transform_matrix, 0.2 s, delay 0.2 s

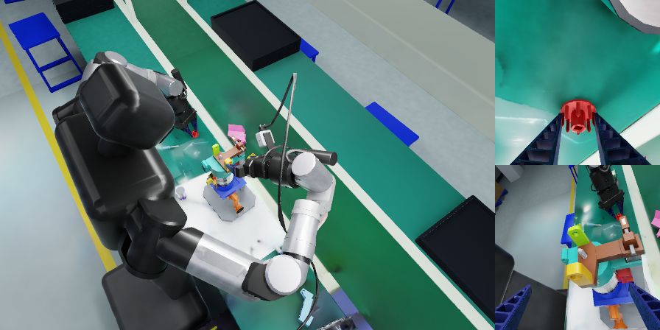R 312 -65 381, -27 83 -49, 91 6 -41, 102. L 336 399 14, 11 -23 -97, 90 43 0, 35. Camera 26 -536 1228, 29 45 -84, 83 -55 0
right matrix: 0.313 0.910 -0.272 0.312 0.554 0.058 0.831 -0.065 0.771 -0.411 -0.486 0.381; gripper: 0.102
left matrix: -0.418 0.902 0.112 0.336 0.872 0.433 -0.229 0.399 -0.255 0.002 -0.967 0.014; gripper: 0.035

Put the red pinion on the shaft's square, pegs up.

right matrix: 0.314 0.910 -0.272 0.312 0.555 0.057 0.830 -0.065 0.770 -0.411 -0.487 0.381; gripper: 0.103
left matrix: -0.418 0.902 0.111 0.336 0.872 0.432 -0.228 0.398 -0.254 0.001 -0.967 0.024; gripper: 0.021
